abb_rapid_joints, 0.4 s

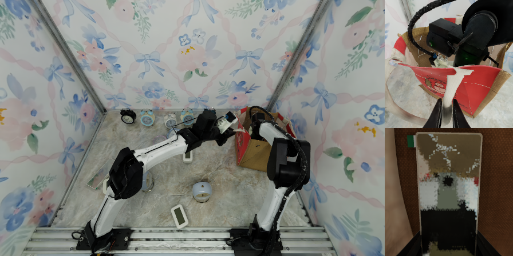R joints -8 117 86 -48 1 4, 418 -368 40, 16 -5 -99, -21 -98 1, 57. L joints -50 132 115 -4 18 7, 395 -234 218, 34 -87 -35, -93 -36 0, 12. Camera -46 -48 796, 63 0 -78, 0 -100 0
T_ROB_R: MoveAbsJ [-7.8,117.2,85.6,-48.4,1.1,3.6], vmax, fine, tool0;
T_ROB_R: g_MoveTo 57.4;
T_ROB_L: MoveAbsJ [-49.7,131.6,114.6,-3.9,17.8,7.3], vmax, fine, tool0;
T_ROB_L: g_MoveTo 11.6;

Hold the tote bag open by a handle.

T_ROB_R: MoveAbsJ [-7.3,119.3,85.4,-48.3,1.0,4.2], vmax, fine, tool0;
T_ROB_R: g_MoveTo 39.1;
T_ROB_L: g_MoveTo 0.0;
